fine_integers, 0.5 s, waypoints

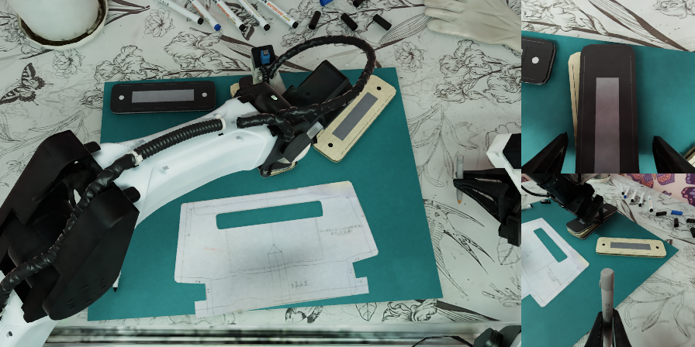R 248 -319 108, 56 68 -47, 77 -63 1, 8. L 391 -63 40, 57 7 -82, 13 -99 1, 77. Camera 23 -24 712, 39 -3 -92, -7 -100 0
24811,-31852,10816,-21438,-10189,-12904,761,39084,-6263,3997,-29597,-2030,-9346,7739

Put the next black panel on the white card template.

24827,-31865,10826,-21438,-10194,-12908,0,38989,-6157,3792,-29585,-2019,-9273,7465
